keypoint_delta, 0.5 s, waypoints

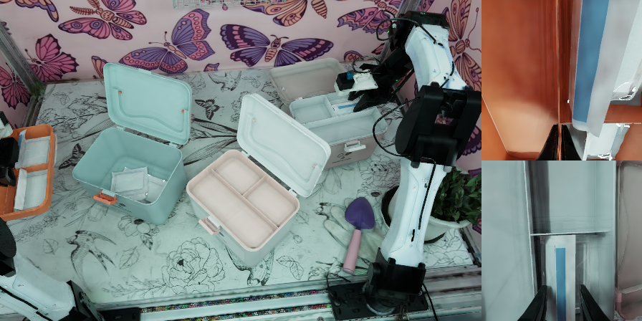R 297 646 611, -38 92 6, -22 -16 96, 30. L -462 586 342, 0 100 -1, 97 0 24, 2. Camera 782, 0 83 56, 100 0 0

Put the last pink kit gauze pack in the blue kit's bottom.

R497503500500500492498500501 L501500501495500498504500499
